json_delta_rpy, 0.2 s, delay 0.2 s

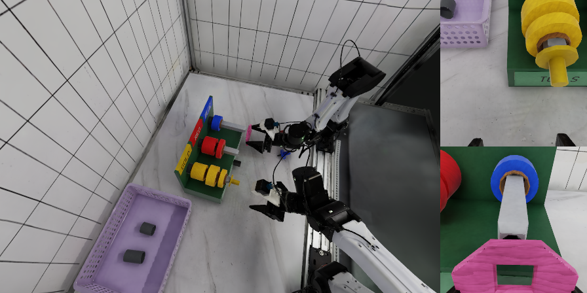R 329 -135 96, 99 -2 -17, -1 -100 5, 75. L 264 139 150, 81 -2 -59, -2 -100 0, 49. Camera 317 346 798, 15 -48 -86, -96 -28 -1

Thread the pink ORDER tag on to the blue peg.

{"right": {"position": {"x": -0.7, "y": 0.3, "z": -0.3}, "grip": 0.37}, "left": {"grip": 0.54}}
